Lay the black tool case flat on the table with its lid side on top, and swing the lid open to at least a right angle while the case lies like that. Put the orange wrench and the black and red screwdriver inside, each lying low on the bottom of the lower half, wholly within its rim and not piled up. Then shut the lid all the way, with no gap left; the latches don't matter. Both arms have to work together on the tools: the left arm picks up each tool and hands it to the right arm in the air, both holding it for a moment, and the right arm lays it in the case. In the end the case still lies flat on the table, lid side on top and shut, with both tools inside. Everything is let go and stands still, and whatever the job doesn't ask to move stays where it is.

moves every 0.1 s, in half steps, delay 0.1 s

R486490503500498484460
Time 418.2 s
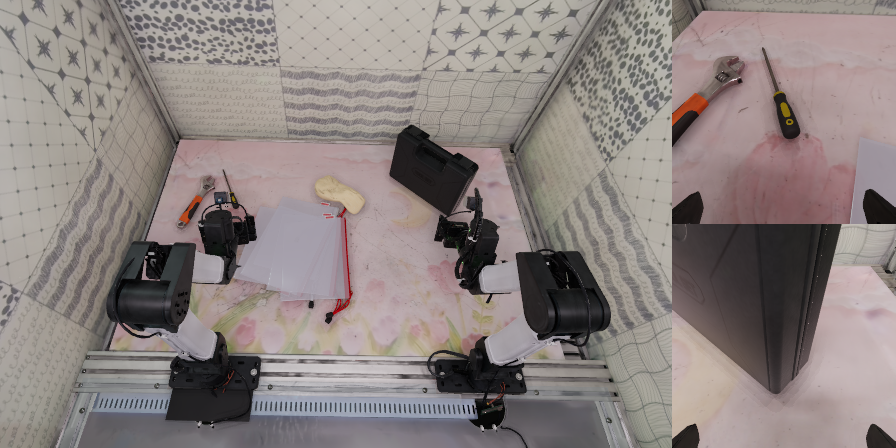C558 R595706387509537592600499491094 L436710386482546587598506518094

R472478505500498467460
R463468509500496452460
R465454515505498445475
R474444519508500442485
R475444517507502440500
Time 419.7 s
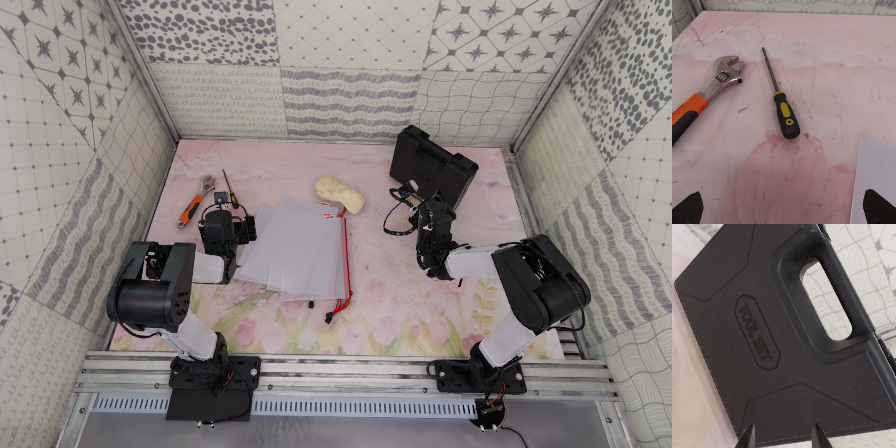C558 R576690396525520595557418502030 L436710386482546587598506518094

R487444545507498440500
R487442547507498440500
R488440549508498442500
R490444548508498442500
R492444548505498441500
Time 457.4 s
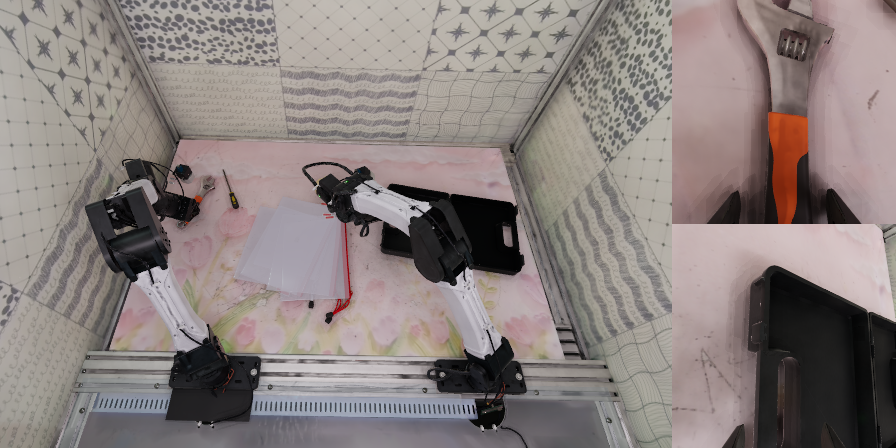C558 R546707394560563550577437486042 L401723401515587547596499472051

R501504498
R501504498
R501504498
R501504498
R501504498
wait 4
R498496499500500516500 L500500500500500500460
R493492498500498531500 L500500500500500500460
R487484499500496548500 L500500500500500500469
R479476507503496559500 L500500500500500500474
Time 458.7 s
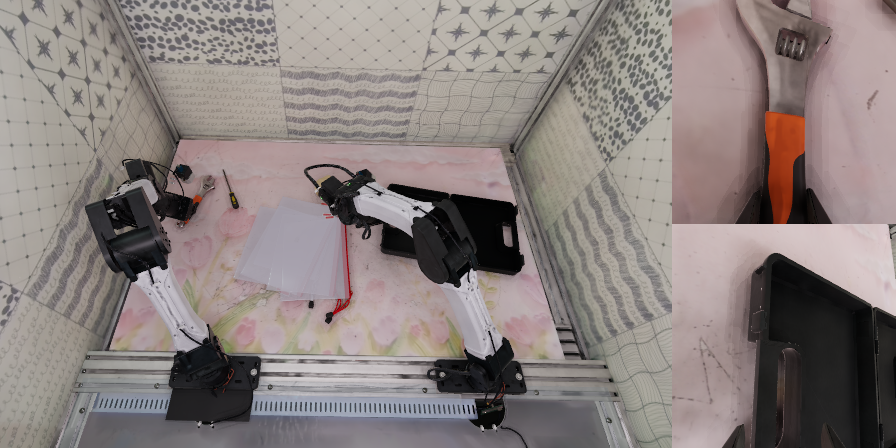C558 R546707391555567550581442488042 L401723401515587547596499472027

R477480514503498561500 L516474498500500494474
R475490515502498557500 L534450495499498488474
R472500513500496549500 L546434492497498482490
R471502509500494548500 L567422489497498474490
R471496509502494547500 L582410491500498469490
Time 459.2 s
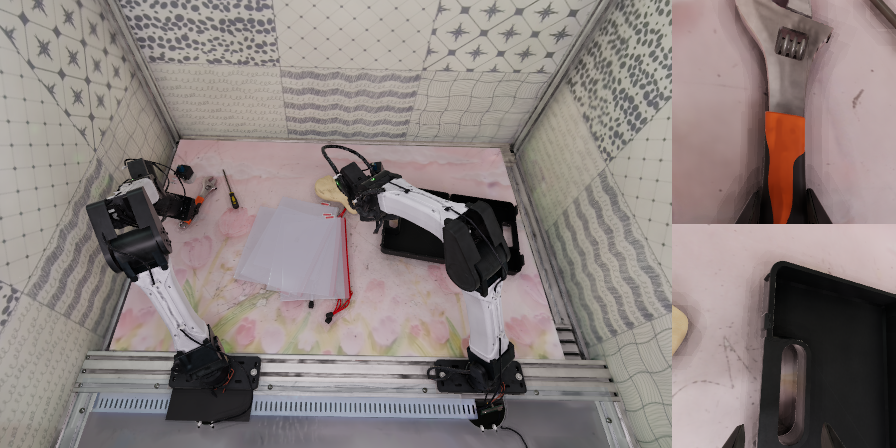C558 R546704391534579550594467488042 L405722398519588543596492473027

R474490511502496547500 L588402496504496466490
R472484513504496548500 L589394500509494463490
R471484516505496550500 L589392502511492462490
R470486514502494549500 L589394500510492460490
R469482514502494549500 L593400499510492460490
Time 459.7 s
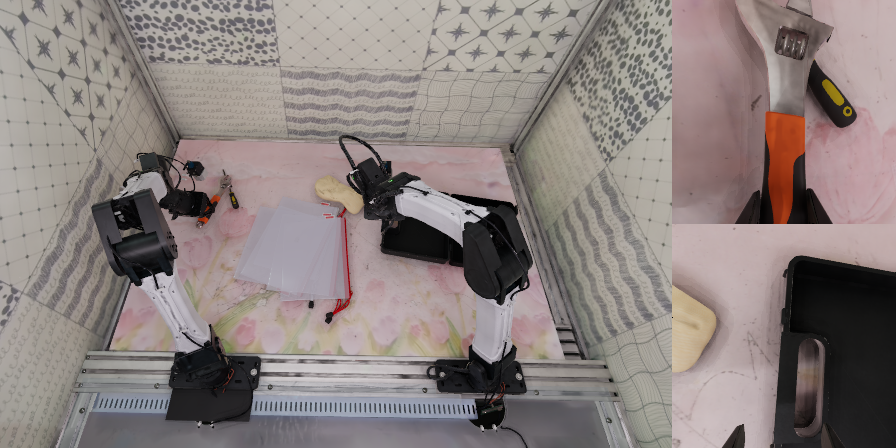C558 R545703390516585551599489488042 L421714396534585539594473478027

R469480514505494550500 L597402498510492458490
R468480512505494550500 L597404498510494458490
R468478512505494550500 L597404500512494458490
R467474517507494552500 L597404500511492456490
R467474517507494550500 L593406499512492458490
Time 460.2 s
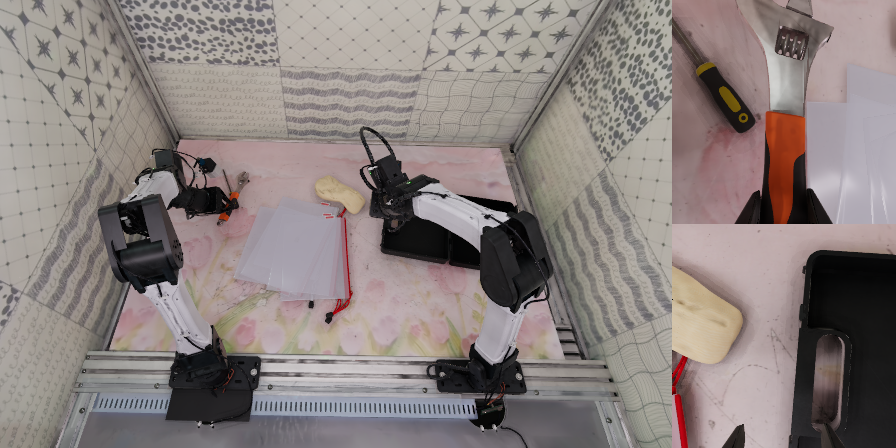C558 R544701390495586551599511490042 L438707392550578538587452485027

R467472515507496552500 L594406503514492457490
R465468517508496554500 L595406507516492457490
R467468515507496552500 L591406508518494458490
R465464517508496554500 L593408509518494456490
R465462517508494554500 L594408511520494456490
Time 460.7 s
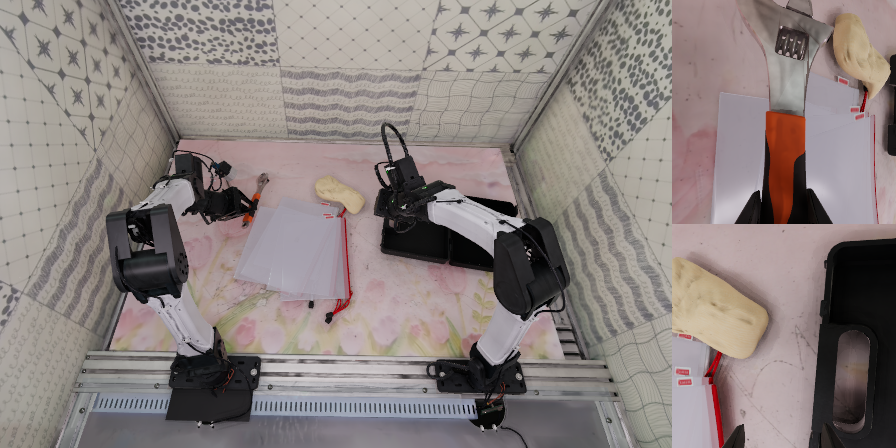C558 R542700389476583551594533491042 L455702389562568538575435493027

R467462517508494554500 L592410512520494456490
R467460517508494554500 L594408511520494456490
R467458515510494553500 L594406513522494455490
R467454515510494553500 L590404514522494455490
R469452514510494553500 L593404515524494455490
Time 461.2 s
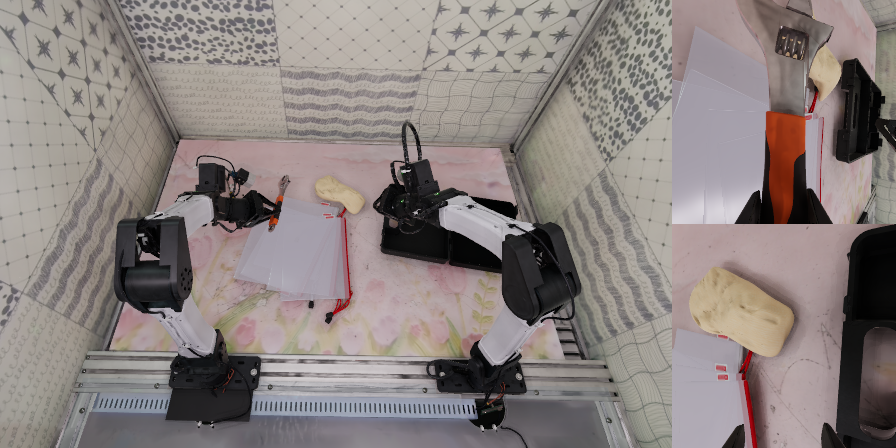C558 R541699389458575551584554490042 L473701385573556539560420502027

R469448516511494553500 L593402517524494455490
R471448516511492553500 L591400516525494454490
R471448516511492553500 L591396518527494454490
R471446516512492555500 L589392518529492453490
R472444513513492552500 L588390521529492453490
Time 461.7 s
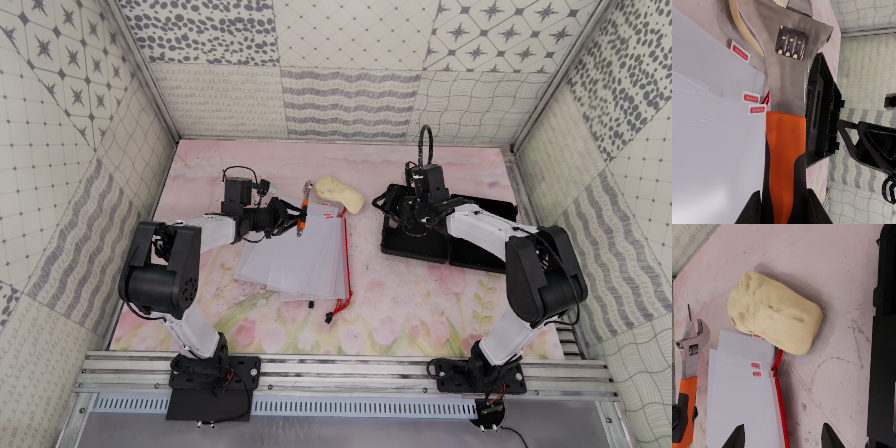C558 R539697390442563552569572489042 L491700382581542540542410509027

R472442511513490552500 L586392521529490453490
R474438511513490552500 L586398523527488454490
R476438512515490552500 L582408520525486454490
R478442510514490548500 L575410520526486456490
R480446509513490544500 L561406521526486458490
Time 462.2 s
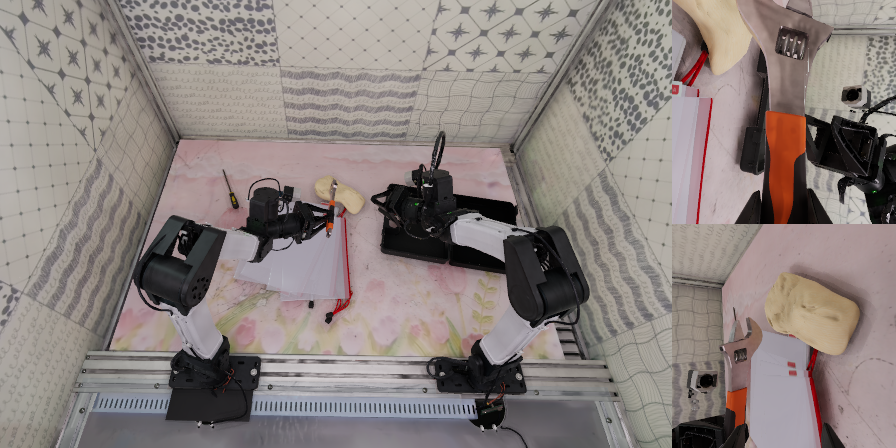C558 R537693390429546553549586491042 L509697379586526543523403513027

R482454509512490538500 L548402525529486462490
R485462508511490534500 L537402524530486465490
R487472505507492529500 L530406521529488470490
R489480505506492523500 L525410518528490472490
R491484504507492519500 L517414518528490474490
